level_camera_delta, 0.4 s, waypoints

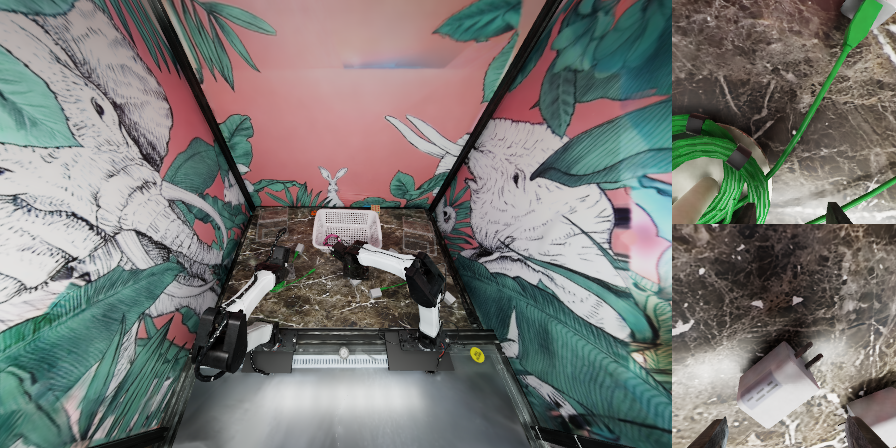R 107 831 365, 14 99 7, 98 -14 -11, 66. L -220 827 379, -6 91 41, 98 -3 21, 38. Camera 900, 1 77 63, 100 -2 0

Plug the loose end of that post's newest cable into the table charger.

R499489502485386491501 L538504516518544496501
